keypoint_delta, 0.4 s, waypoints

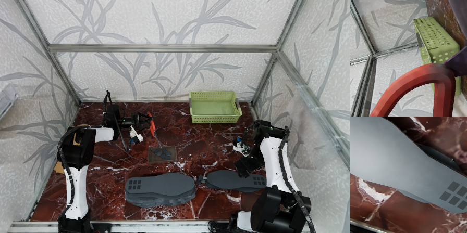R 307 741 330, 1 100 -4, 90 1 44, 86. L -131 751 602, 99 6 15, -9 97 22, 57. Camera 888, 0 76 64, 100 0 0

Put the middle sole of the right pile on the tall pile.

R524504501491501509503500504 L500500500504461491496540509
